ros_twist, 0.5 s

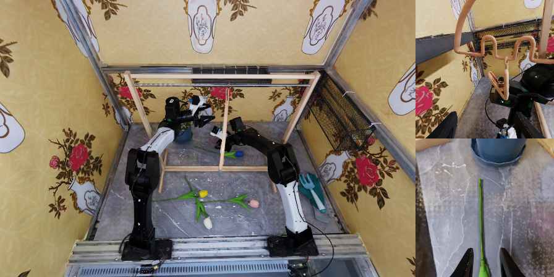R 505 -16 72, 27 64 -72, 92 -39 1, 30. L 515 31 316, 26 -97 -2, -95 -25 -17, 66. Camera -129 62 894, 64 -2 -77, -2 -100 1

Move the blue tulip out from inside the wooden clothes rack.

right_twist: {linear: {x: 0.000, y: 0.002, z: -0.004}, angular: {x: 0.01, y: 0.00, z: 0.01}}
right_gripper: {position: 0.030}
left_twist: {linear: {x: 0.000, y: 0.000, z: 0.000}, angular: {x: 0.00, y: 0.00, z: 0.00}}
left_gripper: {position: 0.066}
